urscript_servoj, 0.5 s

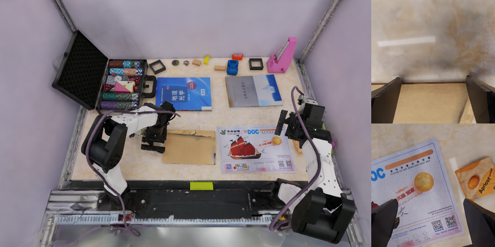R joints -16 57 41 -34 0 1, 251 -382 121, 60 -19 -78, -29 -96 1, 88. L joints -31 102 62 -56 -13 -119, 259 164 16, 2 23 -97, 100 -4 1, 88. Camera -158 27 953, 48 2 -88, 0 -100 -2
servoj([-0.2829, 0.9936, 0.7156, -0.5903, 0.0065, 0.0114]) # right
rq_move(0) # right
servoj([-0.5350, 1.7750, 1.0870, -0.9697, -0.2228, -2.0794]) # left
rq_move(1) # left

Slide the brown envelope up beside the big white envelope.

servoj([-0.4194, 1.2813, 0.9380, -0.9959, -0.3342, -1.8246]) # left
rq_move(0) # left
